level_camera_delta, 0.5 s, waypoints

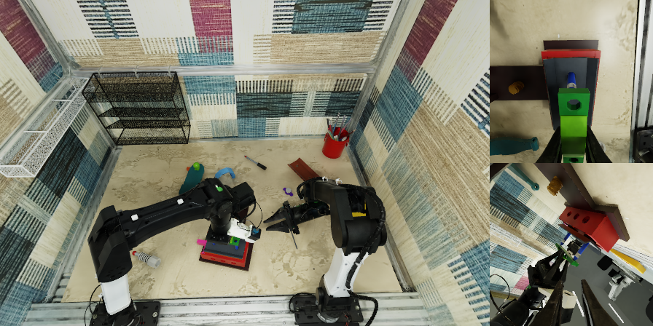R 66 757 354, -94 29 -20, 34 60 -72, 22. L -81 749 308, -3 100 -2, -21 -3 -98, 23. Camera 881, -1 77 63, 100 2 0

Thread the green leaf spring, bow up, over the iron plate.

R500500500500500500499 L500512502501499503477
